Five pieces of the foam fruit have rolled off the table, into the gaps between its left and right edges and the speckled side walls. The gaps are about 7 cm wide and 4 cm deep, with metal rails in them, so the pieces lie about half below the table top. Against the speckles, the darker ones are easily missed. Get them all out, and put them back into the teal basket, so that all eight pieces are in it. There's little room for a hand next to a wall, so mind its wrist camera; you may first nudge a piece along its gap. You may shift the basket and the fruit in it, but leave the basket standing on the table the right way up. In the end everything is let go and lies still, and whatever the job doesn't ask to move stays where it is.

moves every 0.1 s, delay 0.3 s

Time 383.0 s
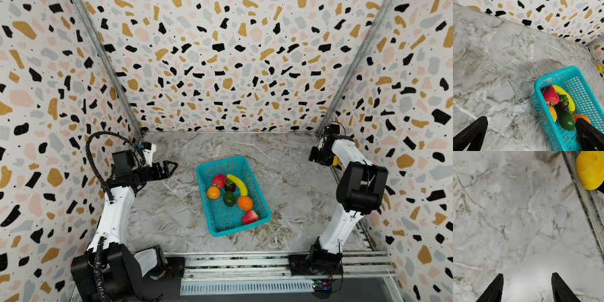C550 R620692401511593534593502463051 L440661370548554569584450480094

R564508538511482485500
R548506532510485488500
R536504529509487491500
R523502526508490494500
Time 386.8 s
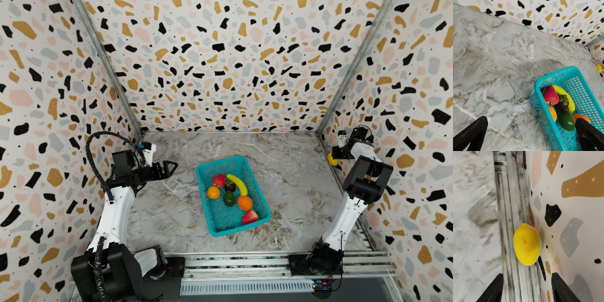C550 R656700419520583551598483489051 L440661370548554569584450480094

R506523517504500498500
R506518516504500498500
R503514512504500499500
R502517508
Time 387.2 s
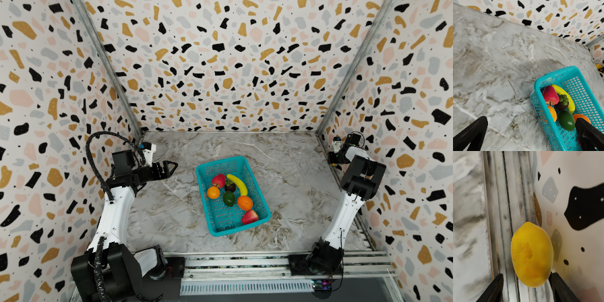C550 R658714421519585548598484489051 L440661370548554569584450480094

R501518504
R501519501
R500519499
R500519498
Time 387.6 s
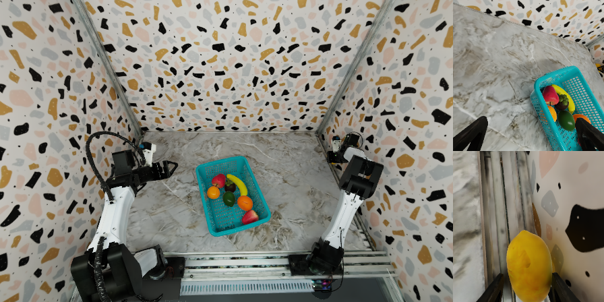C550 R658715425520583553598483490051 L440661370548554569584450480094

R499519497
R499519497
R501519497
R503519496497501501500
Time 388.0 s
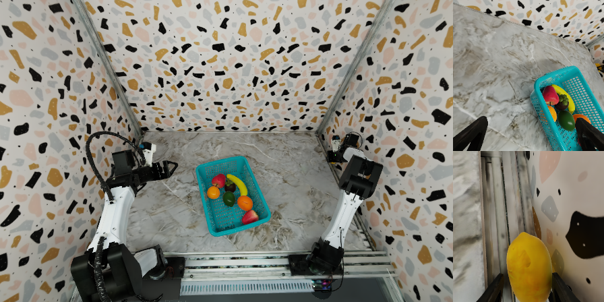C550 R658715426520582554598483490050 L440661370548554569584450480094

R503518495496501501495
R502518494496501501495
R502519492496501501491
R500519491495501501491
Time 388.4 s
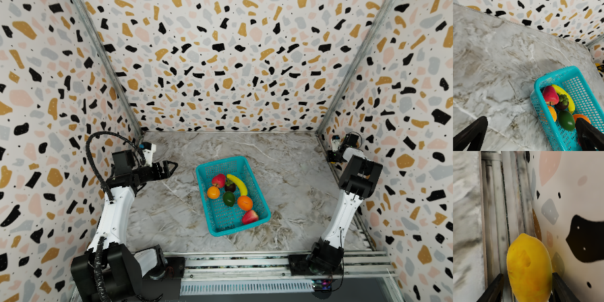C550 R658715427520581555598483489050 L440661370548554569584450480094

R499518490495501502491
R500518490495501502491
R499518490495501502491
R499518490495500502491
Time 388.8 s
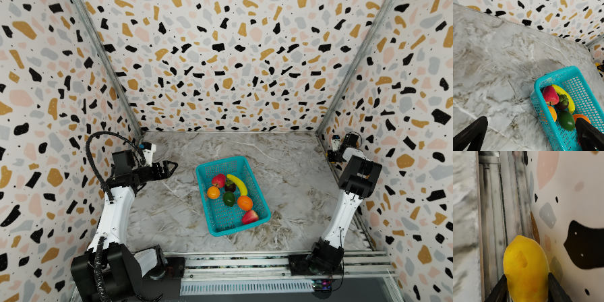C550 R659715428521580556598482489039 L440661370548554569584450480094

R499518490495501502495
R499518490495501502495
R499518490495501502495
R499518490495501502506
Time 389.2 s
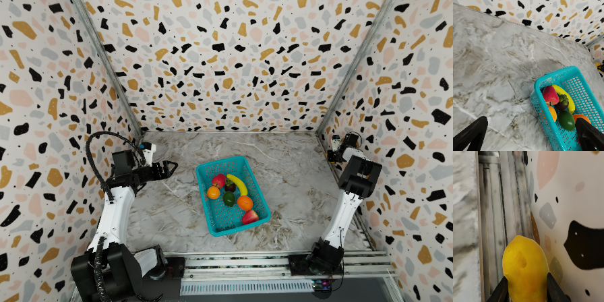C550 R659715428521580556598482489037 L440661370548554569584450480094

R499518490495501502500
R499518490495501502500
R499518490495501502500
R499518490495501502500
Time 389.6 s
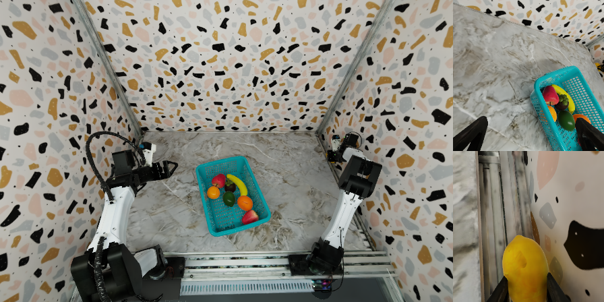C550 R659715428521580555598482489037 L440661370548554569584450480094

R499518490495500502500
R499517490495501502500
R499516490495501502500
R499514491495501502500
R498508492495501502500
R498501492495501502500
R495489492495500502500
R491476492496500502500
R487466492497500502500
R483455491
R483451491
R481448494
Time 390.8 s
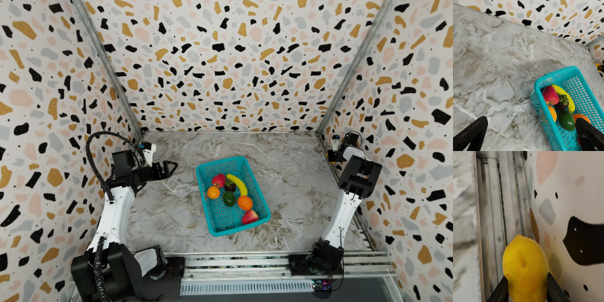C550 R659715426522583552598482489037 L440661370548554569584450480094

R481452499503499501500
R482458501504498501500
R486465502504499500500
R490467502504499500500
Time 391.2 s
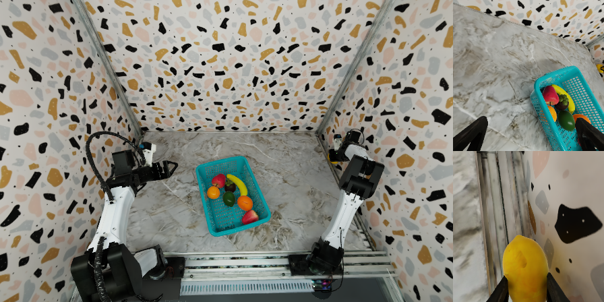C550 R658711423522585548598482488037 L440661370548554569584450480094

R491468502504499500500
R492467502505499500500
R492467503505499500500
R493468504505499500500
